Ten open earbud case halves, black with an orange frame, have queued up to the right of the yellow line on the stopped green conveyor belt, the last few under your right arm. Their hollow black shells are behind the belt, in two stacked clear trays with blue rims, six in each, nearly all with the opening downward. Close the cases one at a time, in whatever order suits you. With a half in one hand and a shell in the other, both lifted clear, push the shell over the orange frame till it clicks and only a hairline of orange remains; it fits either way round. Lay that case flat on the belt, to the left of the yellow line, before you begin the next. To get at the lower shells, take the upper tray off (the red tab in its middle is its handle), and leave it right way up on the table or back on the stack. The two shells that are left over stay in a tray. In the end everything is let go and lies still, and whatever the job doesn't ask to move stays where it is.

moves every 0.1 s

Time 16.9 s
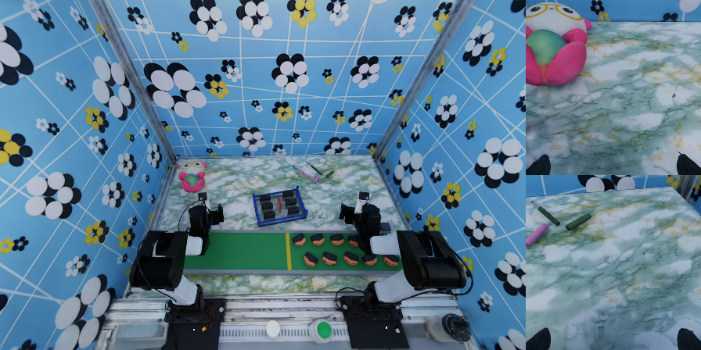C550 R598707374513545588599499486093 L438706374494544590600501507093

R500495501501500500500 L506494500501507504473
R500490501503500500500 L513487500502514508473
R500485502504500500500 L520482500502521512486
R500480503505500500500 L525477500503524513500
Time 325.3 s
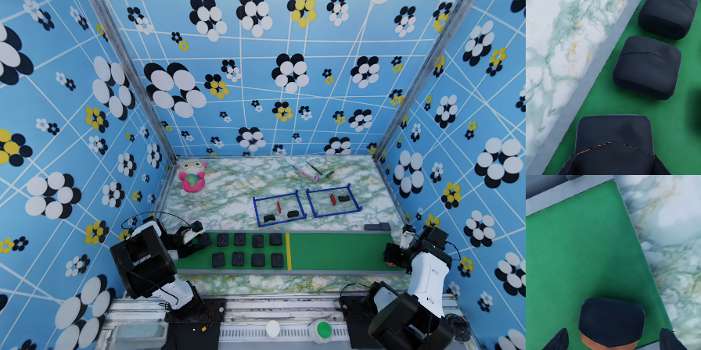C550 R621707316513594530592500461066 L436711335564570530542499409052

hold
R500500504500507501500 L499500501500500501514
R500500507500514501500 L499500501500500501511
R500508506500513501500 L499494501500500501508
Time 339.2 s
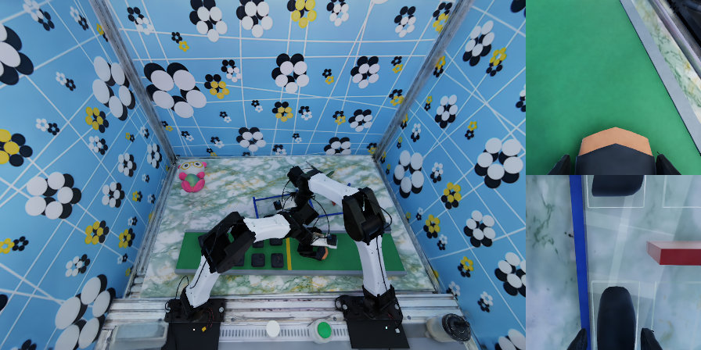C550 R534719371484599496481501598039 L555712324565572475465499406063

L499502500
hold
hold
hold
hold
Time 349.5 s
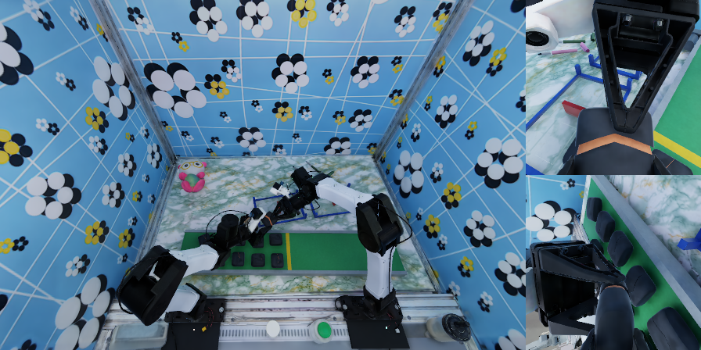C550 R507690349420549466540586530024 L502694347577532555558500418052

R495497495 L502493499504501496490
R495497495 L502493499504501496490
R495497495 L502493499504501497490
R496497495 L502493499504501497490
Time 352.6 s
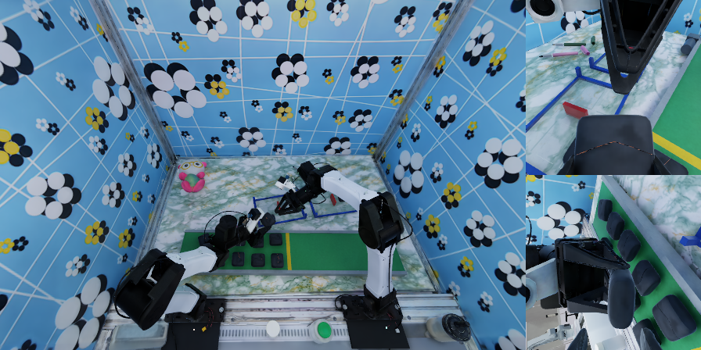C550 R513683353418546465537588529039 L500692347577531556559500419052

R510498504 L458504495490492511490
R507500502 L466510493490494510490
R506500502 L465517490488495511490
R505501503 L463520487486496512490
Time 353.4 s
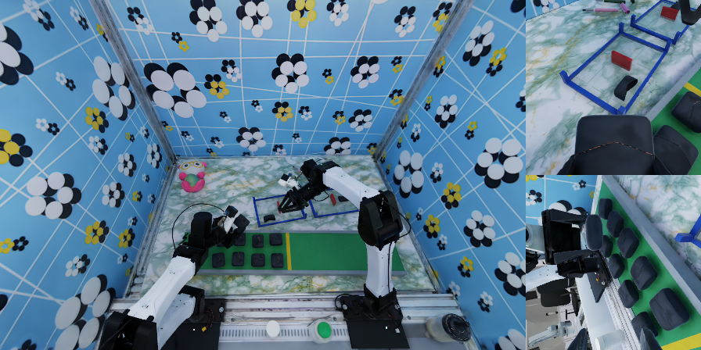C550 R515681354419546464537588529039 L474692344559552561572498431052

R503501502 L471513481489500507490
R503501503 L472512479490501506490
R503502503 L470512477490500506490
R503502503 L462510476491498506490
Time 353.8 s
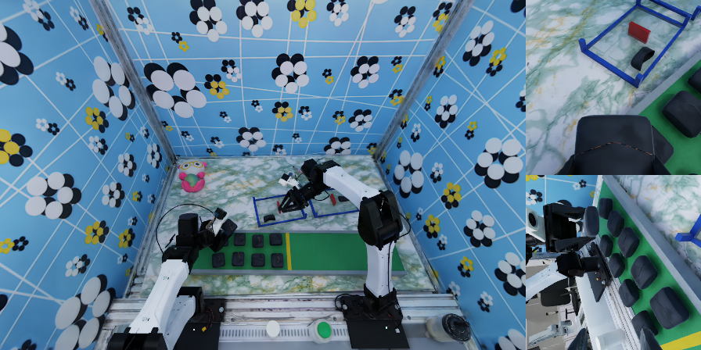C550 R516681354419546464537588529039 L462694340552561560577498436052

R503502503 L474508479493501504490
R502502503 L477509477493501503490
R502502503 L475510475493501503490
R502502503 L467509473493498503490
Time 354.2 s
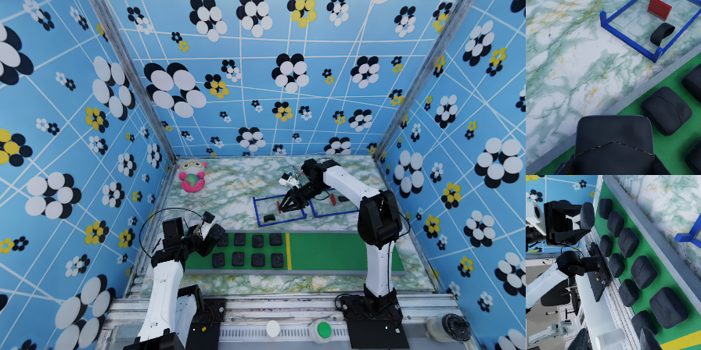C550 R516681354419546464537588530039 L450695336545566560581498442052

R502502502 L478506477495500502490
R502502501 L482508475495501500490
R502502500 L481509473495500500490
R502502500 L474509473495497499490
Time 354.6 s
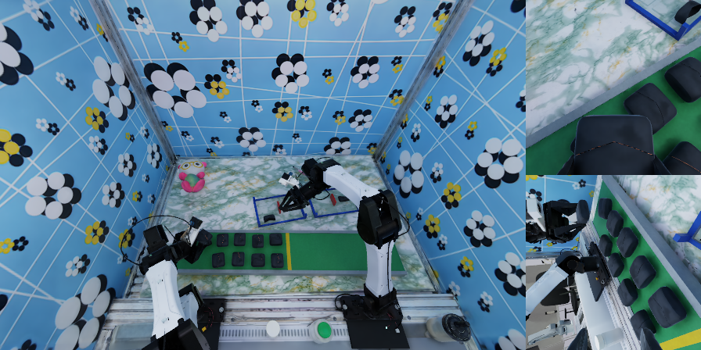C550 R516681355419546464537588530039 L438697330536570562586501449052

R501502501 L475509472497497499490
L478511471497497498490
L488510475
L493510478500501498490
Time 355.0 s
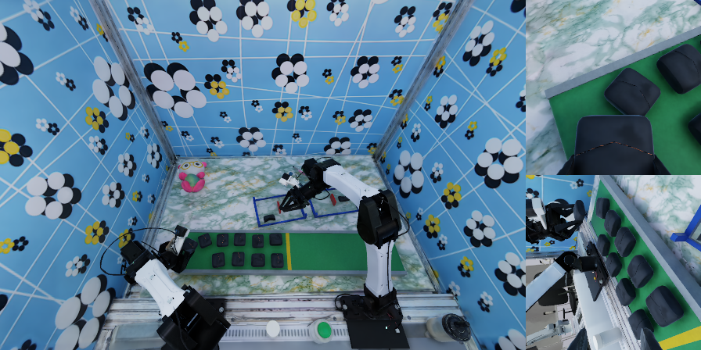C550 R517681355420547464538587531039 L427700323527573563591502458052

L495510481501501497490
L499508485501500497490
R499500500500501500500 L508513490501502495490
L515516495501504494490
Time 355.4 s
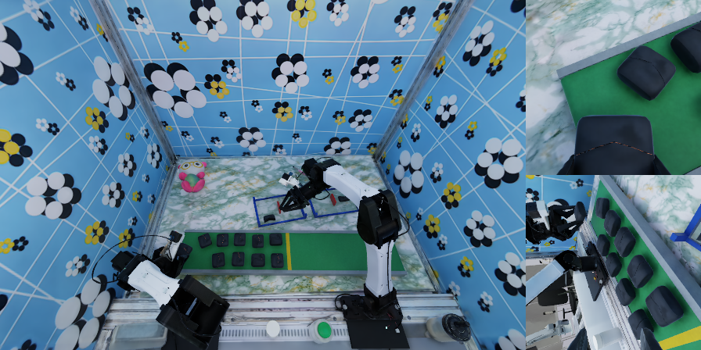C550 R517681355420548464538587531039 L422702320524573563591505459052

L516517496500503493490
L515516496500502493490
R499500498 L513515497500501493490
R499500497 L514516497500501493490
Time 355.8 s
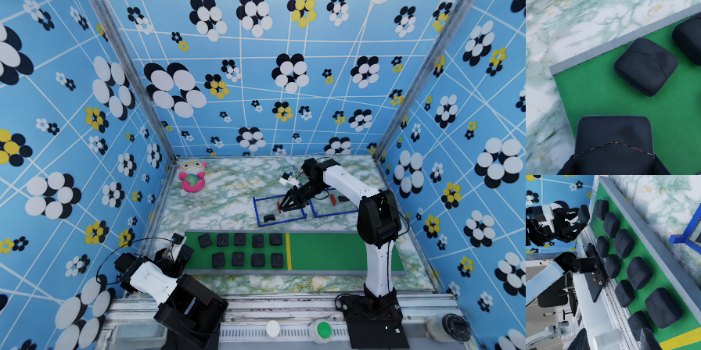C550 R517682355419548465538587530039 L422706320524573564591506458052

R500500497 L514516497500501492490
R500497499 L514513496500501493490
R500496499 L514512496500501493490
R499496499 L515512496500501493490
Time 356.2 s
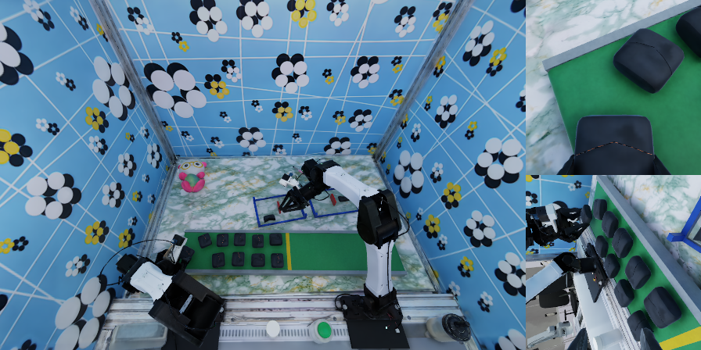C550 R517683355419548465539587529039 L422709320525573563591505458052

R499496499 L515512496500501492490
R500496499 L516510496500501492490
R500496499 L515507496500501492490
R500498499 L516505496500500492490
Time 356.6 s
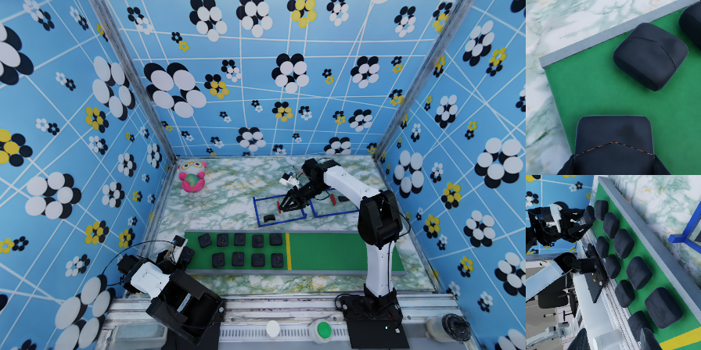C550 R517682355419548465538587530039 L422710320525573563590506458052

L516505496500500492490
L517505496500500492490
L514503496499500493490
L509501498500500495490
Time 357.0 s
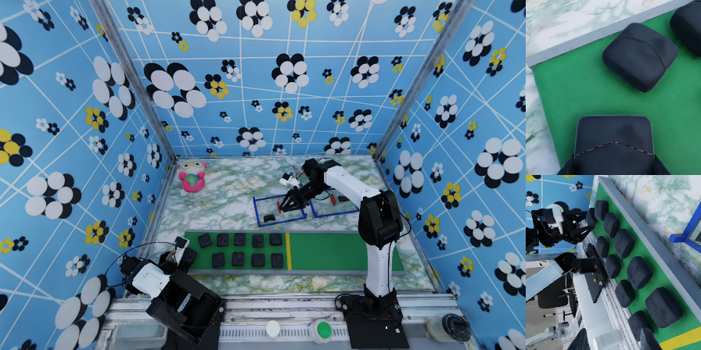C550 R517682355419548465538587530039 L425712319528572563591502458052

L506500499500500497490
L504500499
L503500498
hold
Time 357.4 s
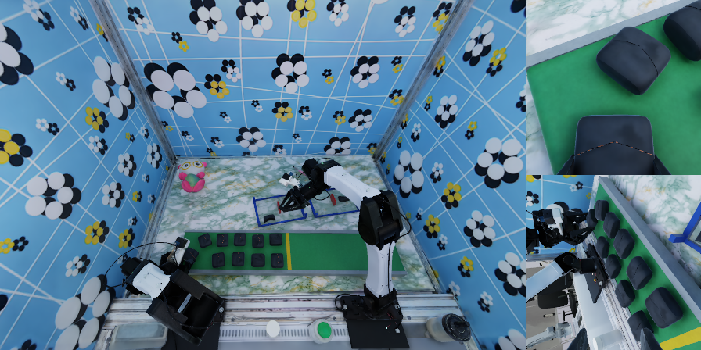C550 R517682355419548465538587530039 L426712319530571564591500457052

hold
hold
hold
hold
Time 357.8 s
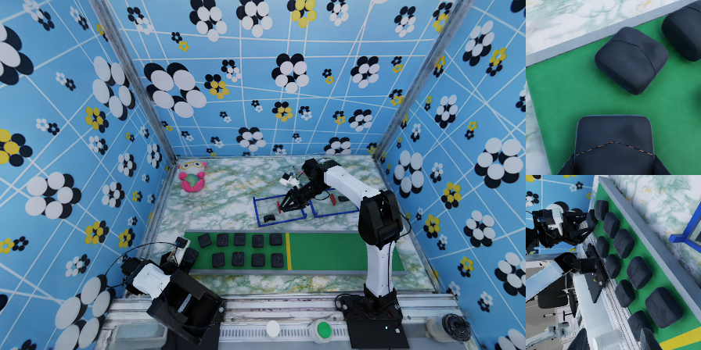C550 R517682355419548465538587530039 L426711319530571563591500457052

L499500500500500500514
L499501500500500500511
L499501500500500500508
hold
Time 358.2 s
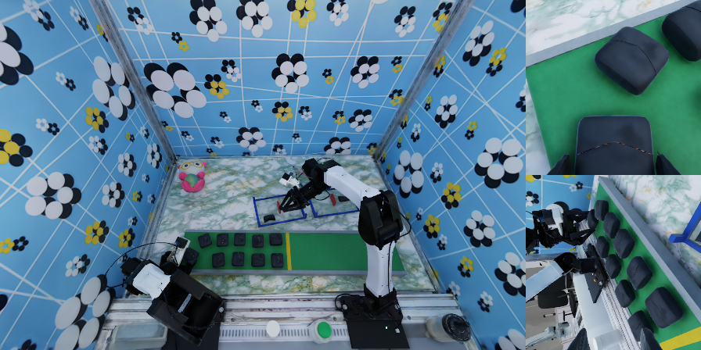C550 R517682355419548465538587530039 L426711319530571563591500458063

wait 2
L499494500
L499488501
L499469501
L498451502
L501446508499502501500
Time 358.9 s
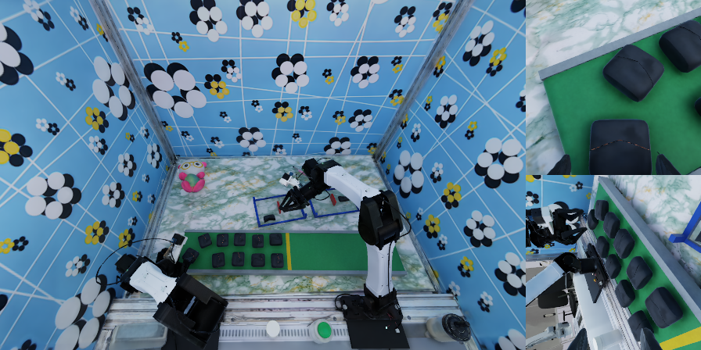C550 R517682355419548465538587530039 L424702320528571564590503457063

L509451512498503498500
L518464520495504495500
L519471527494502495500
L517478533494500496500
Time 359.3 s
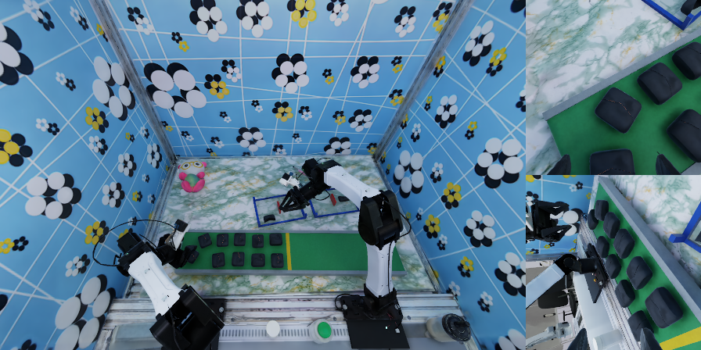C550 R517682355419548465538587530039 L432690327538571560585499447063

L511483538495496499500
L503488536496494501500
L502491539498492503500
L503491544500491504500
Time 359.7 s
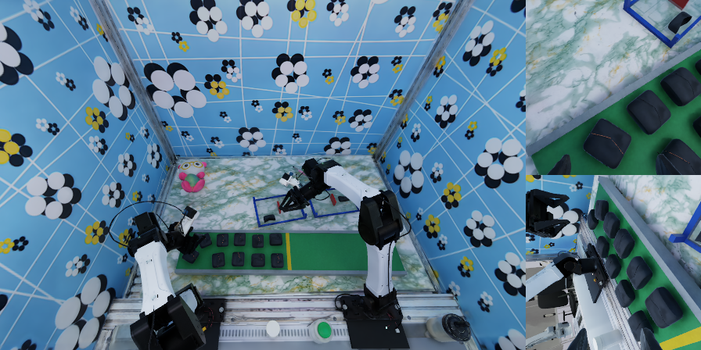C550 R517682355419548465538587530039 L438689335543573553583491445063

L505490548502492505500
L506489552504490506500
L505489555506489506500
L506489554507488506500
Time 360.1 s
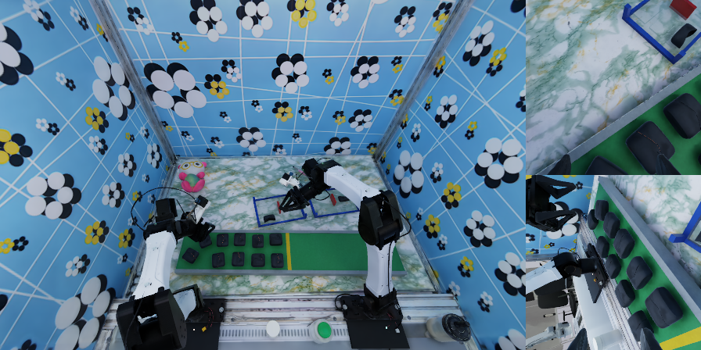C550 R517682355419548465538587530039 L445690344542575550583490445063

L501487547508489506500
L499485544509488506500
L499484541510489505500
L501485539510490505500
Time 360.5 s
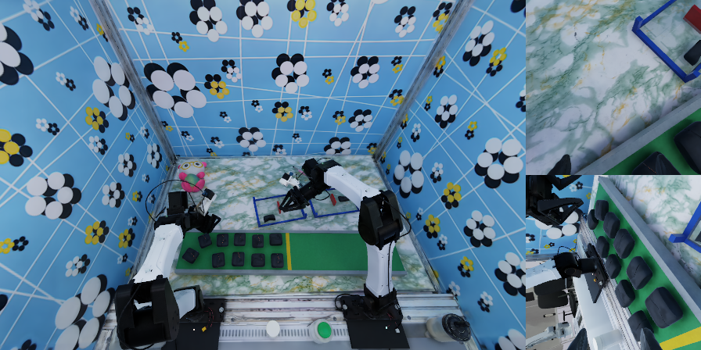C550 R517682355419548465538587530039 L449692353538576552586491450063

L500484536510491504500
L499483534510491504500
L497482531510492504500
L498482530510493504500
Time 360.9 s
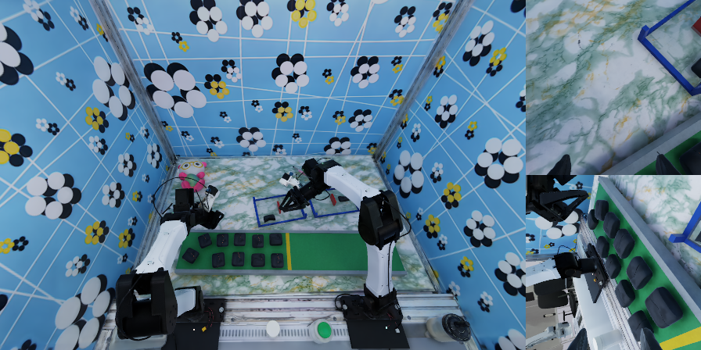C550 R517682355419548465538587530039 L451693358536576554588492453063

L498482528510493504500
L499482528510494504500
L499482528510494504500
L497481526510494503500
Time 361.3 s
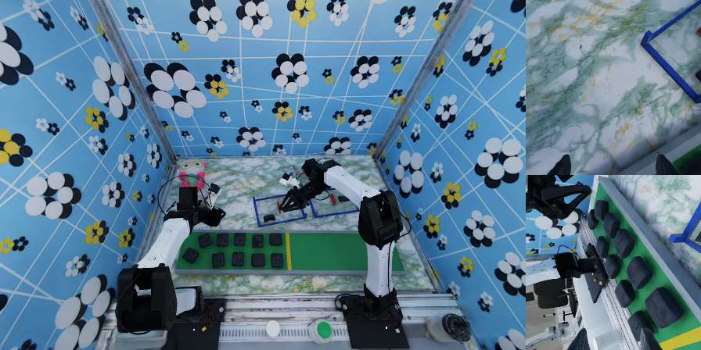C550 R517682355419548465538587530039 L452694360534576555588493454063

L496481523510494503500
L495481521510495503500
L495481519509496503500
L495481519509496503500
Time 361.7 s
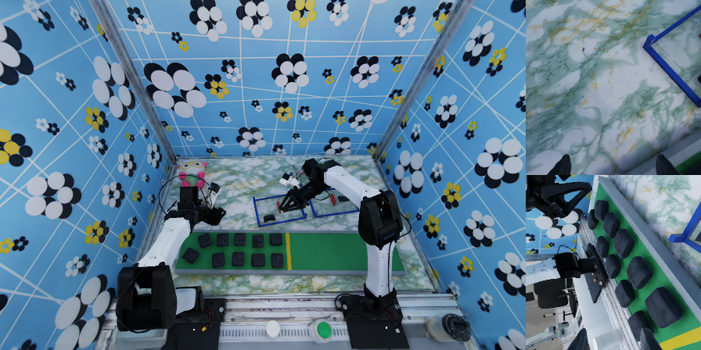C550 R517682355419548465538587530039 L452693361533576556589494455063

L495482518509496503500
L496484516508497503500
L498489511505498502500
L499494506503498501500
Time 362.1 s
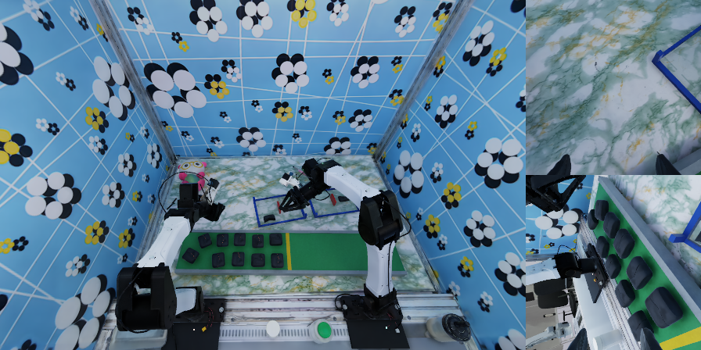C550 R517682355419548465538587530039 L451689365530573562590499457063

L499497503
hold
hold
L500501498
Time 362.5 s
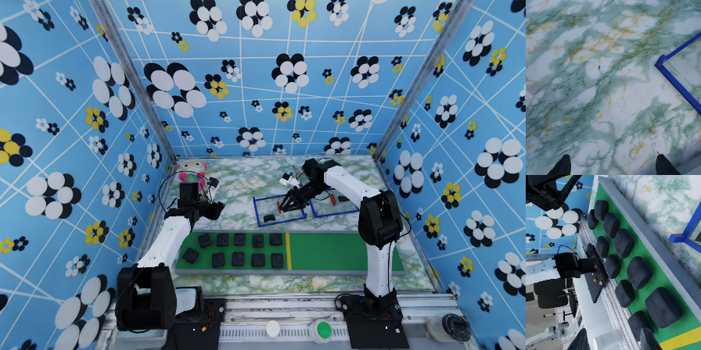C550 R517682355419548465538587530039 L451689366529572563591500458063

L500501498
hold
L500501498
L501501498
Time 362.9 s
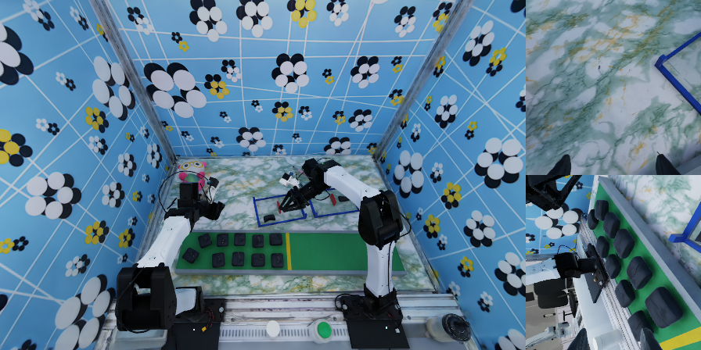C550 R517682355419548465538587530039 L451689366529572563591500458063

L501501498
L501501498
hold
hold
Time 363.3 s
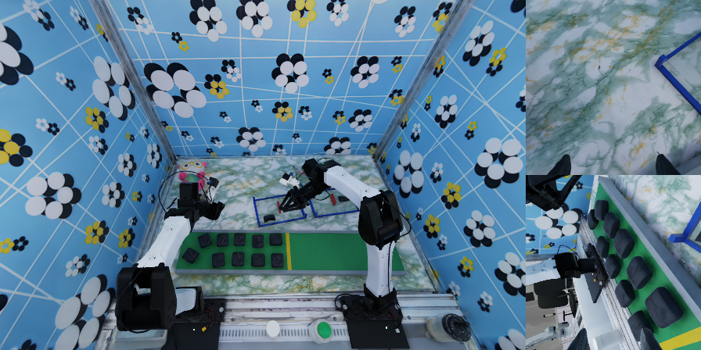C550 R517682355419548465538587530039 L451689366529572563591500458063

hold
hold
hold
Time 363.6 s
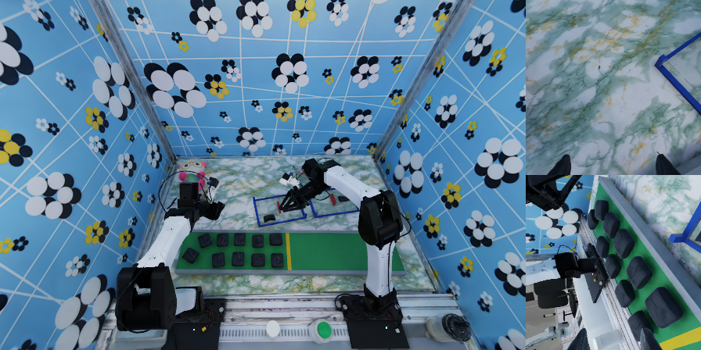C550 R517682355419548465538587530039 L451689366529572563591500458063

hold
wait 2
L500502499
L500502499
L500502499
done
